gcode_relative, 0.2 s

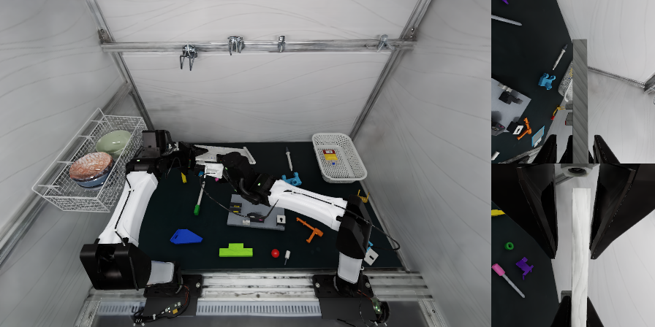R 354 140 315, 82 50 -27, 41 -20 89, 8. L 364 196 320, 58 -69 -45, 41 -23 88, 34. Camera -134 37 862, 65 1 -76, 0 -100 -1

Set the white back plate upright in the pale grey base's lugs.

T1 G91 G1 X0.0 Y0.0 Z0.0 A0.0 B0.0 C0.0 S0.0
T2 G91 G1 X0.7 Y-0.1 Z-0.4 A0.1 B0.4 C0.1 S33.6
